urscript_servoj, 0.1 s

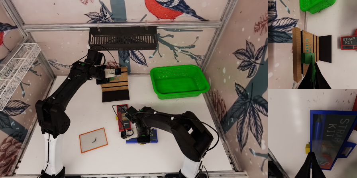R joints 44 102 62 -54 -1 -47, 204 -106 37, -7 -3 -100, 100 2 -7, 0. L joints -21 125 126 -54 9 68, 517 84 218, 50 -36 -79, -85 -7 -51, 6. Camera -116 -58 876, 63 0 -77, -2 -100 -1
servoj([0.7658, 1.7719, 1.0875, -0.9476, -0.0172, -0.8234]) # right
rq_move(255) # right
servoj([-0.3590, 2.1774, 2.2011, -0.9359, 0.1596, 1.1931]) # left
rq_move(238) # left

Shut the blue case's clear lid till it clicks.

servoj([0.7697, 1.7741, 1.0697, -0.8958, -0.0229, -0.8115]) # right
servoj([-0.3588, 2.1811, 2.1987, -0.9339, 0.1518, 1.1913]) # left
rq_move(255) # left
